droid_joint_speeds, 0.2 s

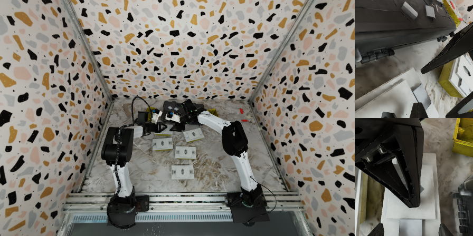R joints 32 136 111 -33 -36 -43, 431 83 83, 6 73 -68, 100 -7 1, 56. L joints -8 114 62 5 48 -7, 433 123 75, 36 -80 -48, -50 -60 62, 0. Camera -114 93 882, 61 -5 -79, -4 -100 3

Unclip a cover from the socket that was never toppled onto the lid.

[0.01, 0.07, -0.05, 0.05, 0.03, 0.01, 0.41, 0.00, 0.02, -0.02, 0.04, 0.00, 0.00, 1.00]
